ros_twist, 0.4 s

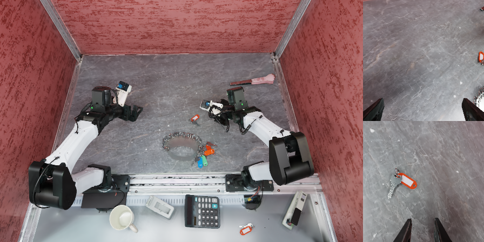R 302 -159 97, 45 50 -74, 89 -32 33, 26. L 306 197 156, 62 -43 -66, -47 -87 13, 92. Camera -189 -20 968, 46 0 -89, -1 -100 -1

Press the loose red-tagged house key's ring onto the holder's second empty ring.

right_twist: {linear: {x: -0.011, y: 0.036, z: -0.026}, angular: {x: -0.12, y: 0.08, z: 0.24}}
right_gripper: {position: 0.018}
left_twist: {linear: {x: 0.000, y: 0.000, z: 0.000}, angular: {x: 0.00, y: 0.00, z: 0.00}}
left_gripper: {position: 0.092}
